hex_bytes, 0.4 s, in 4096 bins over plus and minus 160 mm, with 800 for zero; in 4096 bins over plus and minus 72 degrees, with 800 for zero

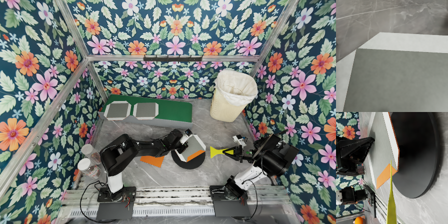R 338 769 335, -88 39 28, 40 92 -3, 7. L 126 809 416, 67 60 43, 54 1 -84, 0. Camera 898, 1 77 64, 100 -1 0

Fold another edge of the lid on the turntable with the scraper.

84779588D8287EF7F9FFF86383C895800800800FFF
